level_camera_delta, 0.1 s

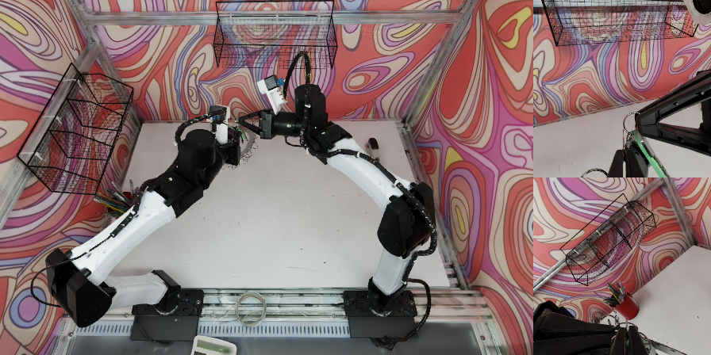R -71 556 557, -96 13 25, 28 58 77, 2. L -102 573 536, 30 21 93, 95 0 -31, 2. Camera 937, -2 83 56, 100 2 0

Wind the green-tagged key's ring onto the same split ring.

R500502500472493499498 L500500500500500500498
